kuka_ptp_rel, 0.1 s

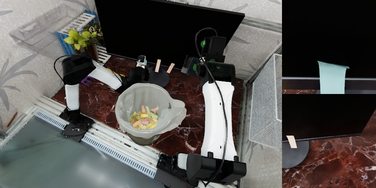R joints 17 76 93 -60 6 11, 338 -220 348, 73 12 -67, 8 -99 -8, 94. L joints -44 108 53 39 -50 -16, 423 70 155, 98 11 -18, 12 -99 4, 17. Camera -172 -191 811, 51 25 -82, 43 -90 0

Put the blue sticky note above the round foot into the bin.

L: PTP_REL {A1 -0.05, A2 -3.25, A3 -2.90, A4 -0.09, A5 3.19, A6 -0.02}
L: GRIP(2.5)
